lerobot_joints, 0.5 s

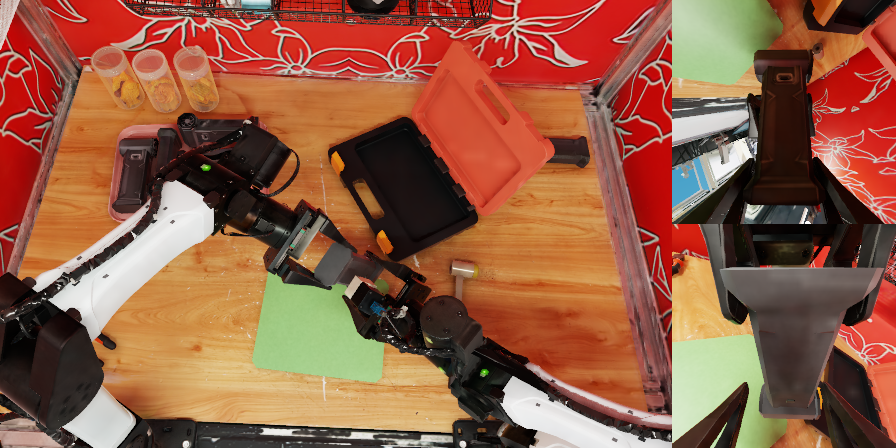R joints 50 64 15 30 5 -25, 231 -57 125, 68 65 -34, 73 -54 41, 74. L joints -32 101 82 -55 59 -80, 233 -14 194, -34 -81 -48, 72 -55 42, 62. Camera -2 -4 852, 41 -1 -91, 0 -100 2
{"right_j1.pos": 49.7, "right_j2.pos": 64.3, "right_j3.pos": 15.4, "right_j4.pos": 29.6, "right_j5.pos": 5.3, "right_j6.pos": -24.8, "right_grip.pos": 77, "left_j1.pos": -32.0, "left_j2.pos": 101.3, "left_j3.pos": 81.7, "left_j4.pos": -54.8, "left_j5.pos": 59.5, "left_j6.pos": -79.7, "left_grip.pos": 66}

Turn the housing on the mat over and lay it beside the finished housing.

{"right_j1.pos": 49.2, "right_j2.pos": 70.0, "right_j3.pos": 16.6, "right_j4.pos": 37.3, "right_j5.pos": 4.4, "right_j6.pos": -24.8, "right_grip.pos": 78, "left_j1.pos": -32.0, "left_j2.pos": 101.3, "left_j3.pos": 81.7, "left_j4.pos": -55.0, "left_j5.pos": 59.5, "left_j6.pos": -79.7, "left_grip.pos": 23}
